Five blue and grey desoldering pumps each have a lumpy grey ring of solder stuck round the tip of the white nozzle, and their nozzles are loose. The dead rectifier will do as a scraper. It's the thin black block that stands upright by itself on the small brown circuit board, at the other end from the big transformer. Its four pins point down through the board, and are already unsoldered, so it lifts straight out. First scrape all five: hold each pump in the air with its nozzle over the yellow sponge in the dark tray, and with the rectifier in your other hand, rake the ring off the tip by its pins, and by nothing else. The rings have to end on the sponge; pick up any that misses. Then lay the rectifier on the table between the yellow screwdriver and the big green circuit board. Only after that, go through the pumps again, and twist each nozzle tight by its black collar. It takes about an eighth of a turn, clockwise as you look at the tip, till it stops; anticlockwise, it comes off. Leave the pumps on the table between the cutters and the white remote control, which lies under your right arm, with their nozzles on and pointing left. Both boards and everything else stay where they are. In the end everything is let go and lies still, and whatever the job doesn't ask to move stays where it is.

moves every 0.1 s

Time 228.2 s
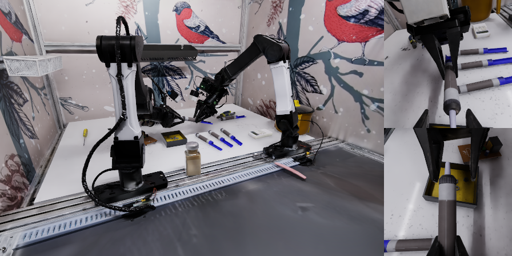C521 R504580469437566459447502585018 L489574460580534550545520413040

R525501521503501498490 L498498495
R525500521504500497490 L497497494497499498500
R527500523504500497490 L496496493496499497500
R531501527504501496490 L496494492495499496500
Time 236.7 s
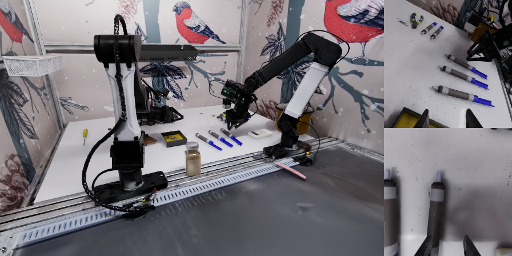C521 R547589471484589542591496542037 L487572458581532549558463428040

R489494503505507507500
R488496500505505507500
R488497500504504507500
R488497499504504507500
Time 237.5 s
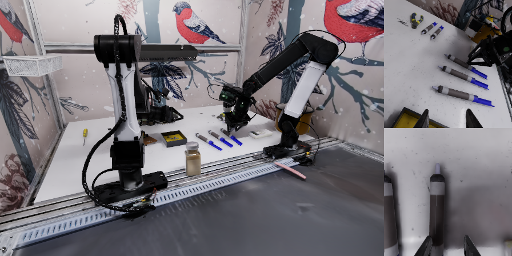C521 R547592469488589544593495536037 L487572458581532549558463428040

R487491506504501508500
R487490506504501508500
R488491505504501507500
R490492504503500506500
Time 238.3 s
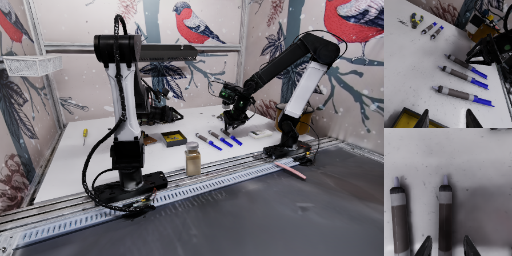C521 R543590470482586547594500535037 L487572458581532549558463428040

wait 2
R500503498
R500507497
R500512496
R501516496
R502518496
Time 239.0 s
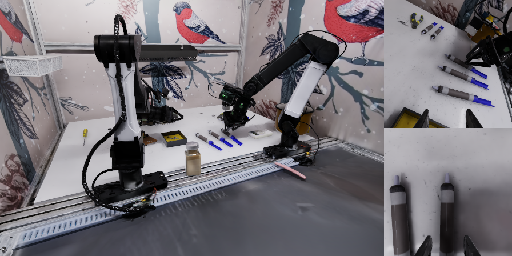C521 R543592470481586547594501535037 L487572458581532549558463428040

R501515497
R500513498
R500513498
R502515498
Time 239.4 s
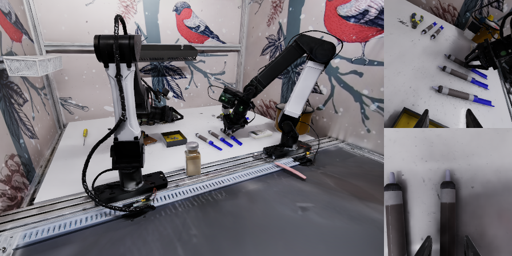C521 R543594469481586548594501535037 L487572458581532549558463428040

R502515498
R502512498
R501509498
R502507498
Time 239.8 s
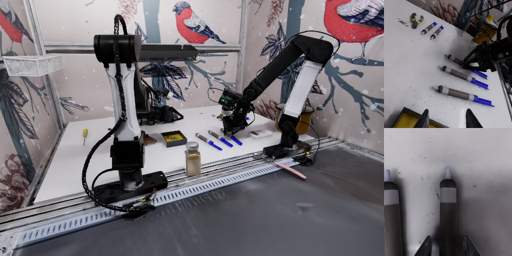C521 R543596469481586548594502535037 L487572458581532549558463428040

R502506498
R503507498
R504507497
R504506498
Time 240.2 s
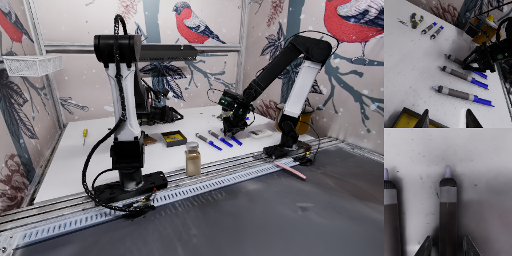C521 R543597469482586547594501535037 L487572458581532549558463428040

R502503498
hold
hold
hold
hold
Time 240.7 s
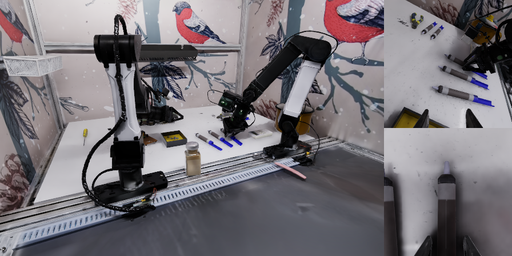C521 R543598469482586547594500535037 L487572458581532549558463428040

R500500500500500500463
R500500500500500500463
R500500500500500500484
R500500500500500500484
R500500500500500500484
R497493502501500503490
R494487503503500506490
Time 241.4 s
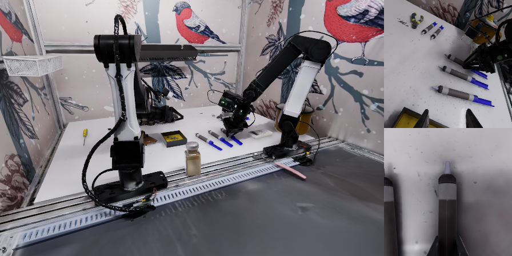C521 R543598469482586547594500535018 L487572458581532549558463428040

R494479503503500506490
R494472503502500505490
R494468502502497504490
R491464502501494503490
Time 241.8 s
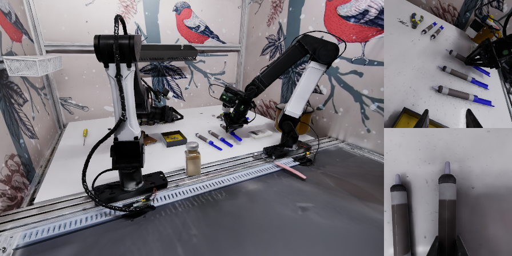C521 R542591469478584549594504535018 L487572458581532549558463428040

R487468502502488503490
R485475501501482503490
R482485500501476503490
R480489501502472504490
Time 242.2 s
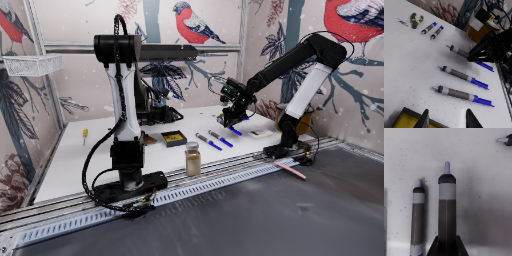C521 R539586470470584546587505548018 L487572458581532549558463428040

R475490501502470506490
R473491500503468508490
R472491499503467508490
R471491498503466509490
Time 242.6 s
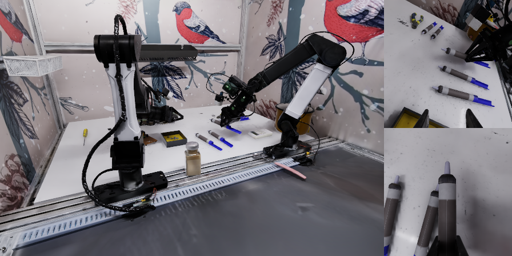C521 R534585470457582537572507569018 L487572458581532549558463428040

R470490498504466509490
R471492497504466509490
R470491497504466509490
R470488498504466510490
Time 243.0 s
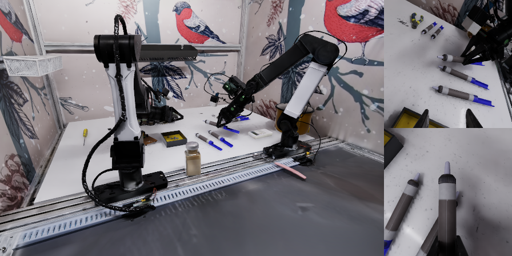C521 R530587470446581524551508586018 L487572458581532549558463428040

R468485499504466511490
R466480501505465513490
R465479501505465514490
R467480499505465513490
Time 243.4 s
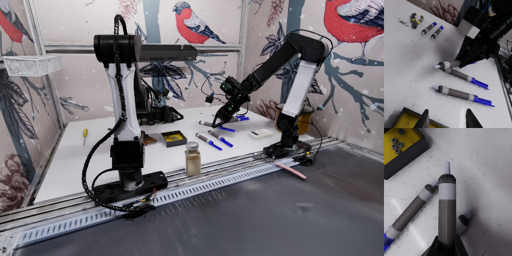C521 R523587471438578508525509596018 L487572458581532549558463428040

R469481498505465513490
R472482497504466513490
R474484496503466512490
R476486495502466511490
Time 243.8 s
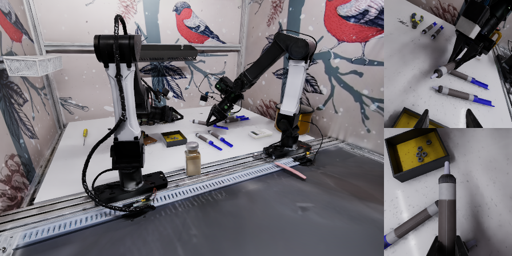C521 R516585472433574492496507600018 L487572458581532549558463428040

R477486494502466511490
R480487493501466511490
R481487491501468510490
R482487490500469510490
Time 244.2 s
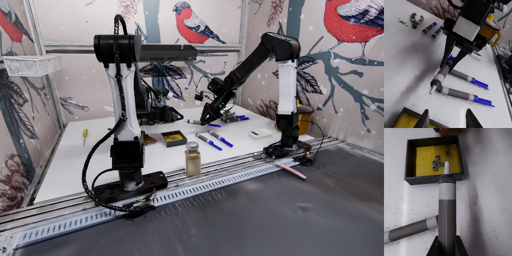C521 R509585473435572476468502595018 L487572458581532549558463428040

R483486487499475509490
R484486485498480508490
R487486484497485506490
R489487485496489506490
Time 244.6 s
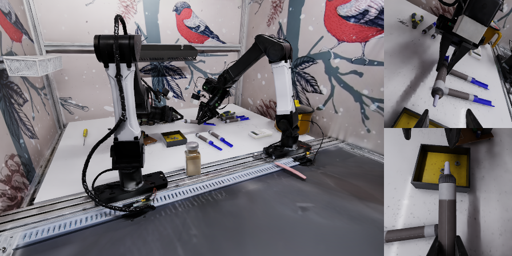C521 R505583472437571467453499588018 L487572458581532549558463428040

R490488487496492505490
R491488488495494505490
R489488489495495505490
R488487489496495505490
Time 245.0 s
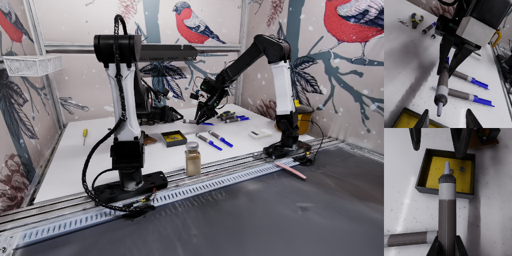C521 R504583470438570465450499587018 L487572458581532549558463428040

R487487490496496505490
R489488492495497505490
R492489494495498504490
R494490495495498504490
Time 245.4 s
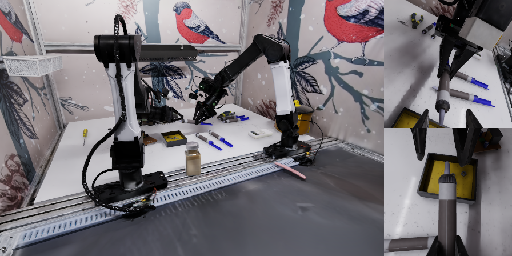C521 R502582468438570464449499586018 L487572458581532549558463428040

R494490495495498504490
R494490496496498504490
R494490496496498504490
R495491495496498504490
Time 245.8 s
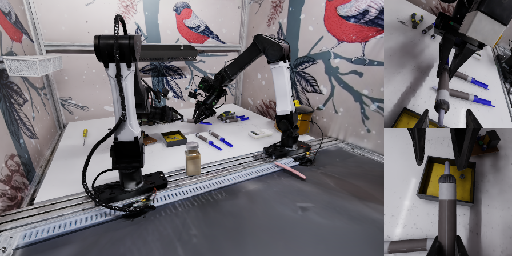C521 R501581468437569463448499586018 L487572458581532549558463428040

R497494495496498503490
R499497496497499502490
R500499498
hold
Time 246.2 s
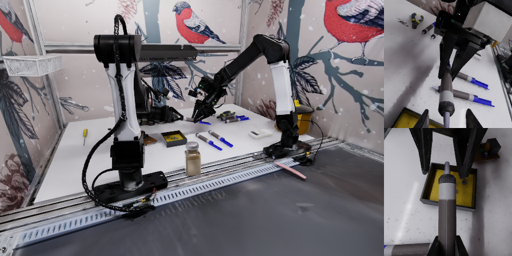C521 R500579467436566460447500585018 L487572458581532549558463428040

hold
hold
hold
L501501501500500500494
L502502502500499500494
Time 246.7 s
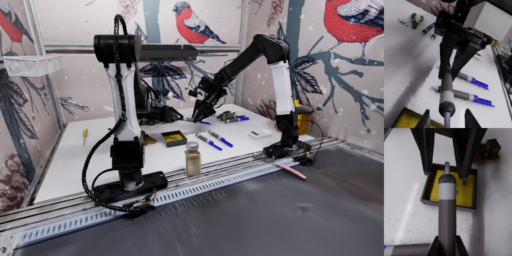C521 R500579467436566460447500585018 L487572458581532549558463427036

L504503503
L506505504
L506507503
L506507502497500499500
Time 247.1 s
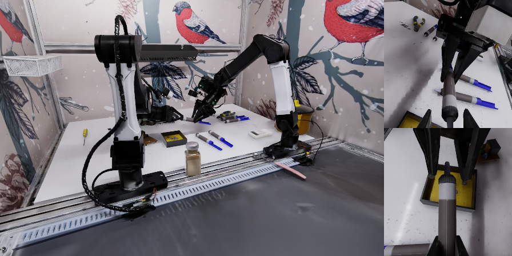C521 R500579467436566460447500585018 L487572459581531550559465427035

L505506501497500499500
L503505501497500499500
L503504500497500499493
L503504500497500499493
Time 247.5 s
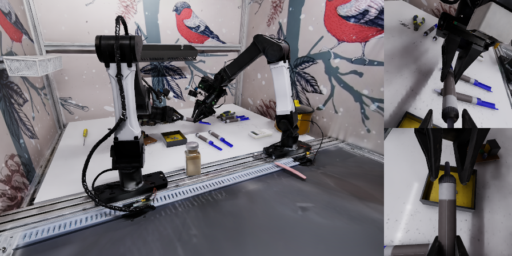C521 R500579467436566460447500585018 L488572459581532550559464427030

L503504500498500499487
L503503500498500500487
L502502501499499500487
L500501501499499500489
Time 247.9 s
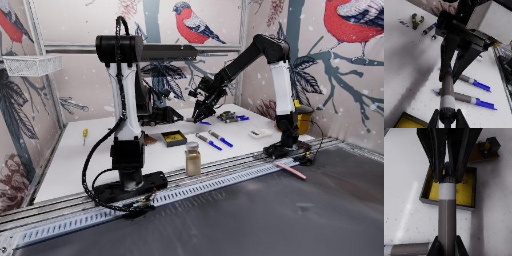C521 R501580468436566461448500585018 L489573459581532549558463428019

L500501501499499500493
L500501500500500501493
L500501500505501503493
L500501500509503506490
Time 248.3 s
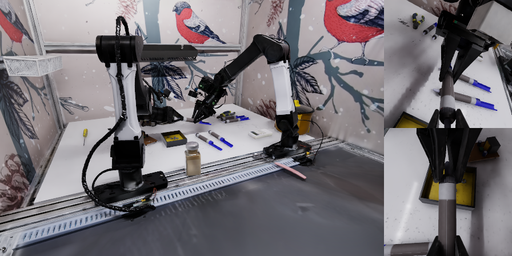C521 R501580468436566461448500585018 L489573460581532549559463428019

R500499499 L500501500517506511490
R500499498 L500500500522508514490
R500499498 L500500500526510516490
R500498498 L499500500528511517490
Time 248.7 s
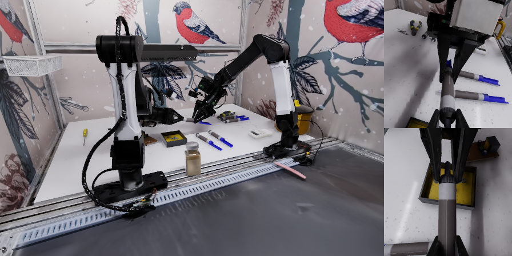C521 R501580468436567461448500585018 L489573460581532550556483419019

R500498498 L499500500529511518490
R499498498 L499500500530512518490
R499498498 L499500500530512518490
R499498498 L499500500530511518490
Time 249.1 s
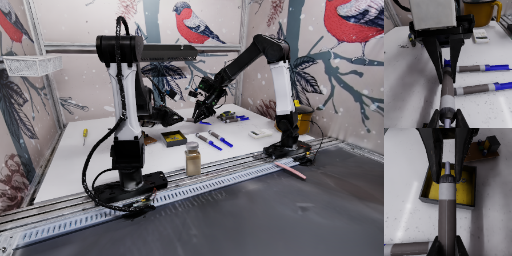C521 R501580468436567461448500585018 L489574459581532549548514413019

R499498498 L499500500530511518490
R499498499 L499500500530511518490
R499498499 L499500500531511518490
R500498498 L500500500500500500490
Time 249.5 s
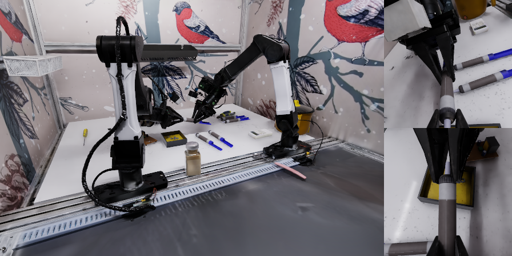C521 R501580468436567462448499585018 L489574460581532550538537415019

R500498497 L500500500500500500490
R500498498
R499498498
R499498498
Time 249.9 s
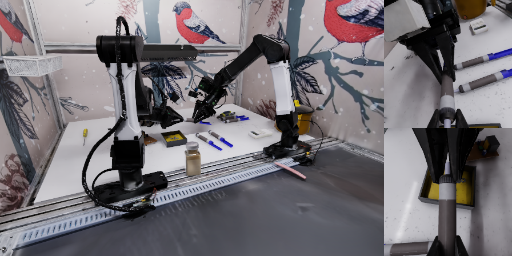C521 R501580468436567461448500586018 L489574460581532550538536415019

R499498499 L500500500500500500523
R499498499 L500500500500500500523
L500500500500500500517
R500501505
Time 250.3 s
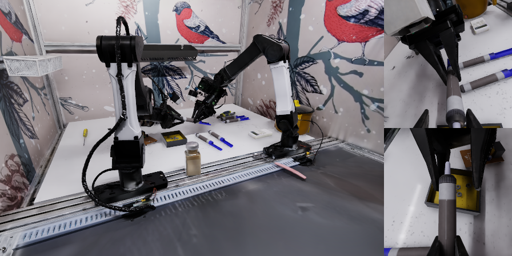C521 R500579465436564457446503584018 L488574460580532550539536415040

R501502508504502499490
R501502508504502498490
R505502511504502498490
R510502513503502499490
R521502518503501498490 L498499498
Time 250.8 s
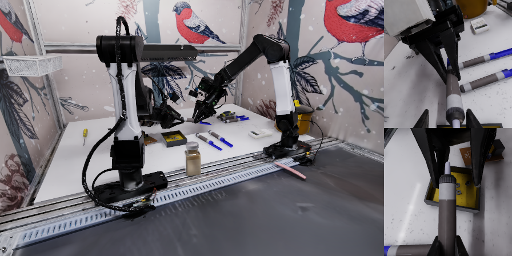C521 R502579467437565459447502585018 L488574460580532550539536415040

R531502524503502497490 L496498496
R539504527503502496490 L495497495497500498500
R541504525503501495490 L495496493495499497500
R538505521503500495490 L494495493495499496500
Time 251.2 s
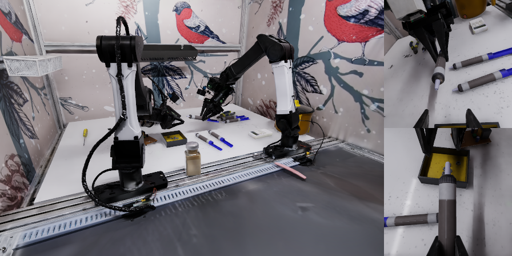C521 R512580476436568463451501587018 L488574459580533550539534414040

R539505520503499494490 L494493494493498494500
R539505521504499493490 L496493494490497493500
R541504524504500493490 L497494494488496492500
R530504516503499494490 L498494495491497493500
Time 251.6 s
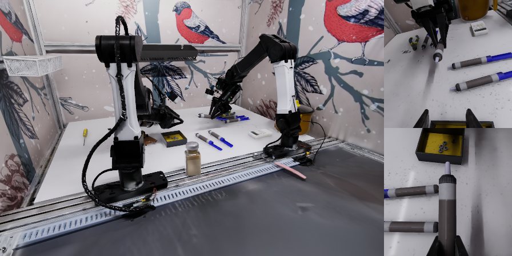C521 R523580484438571467453499588018 L487574459580533549543525413040

R531506514502499493490 L497494496490496492500
R534507516502499492490 L497494496488496491500
R539508519501500492490 L497494496487495490500
R543510523501501491490 L498494496486495490500
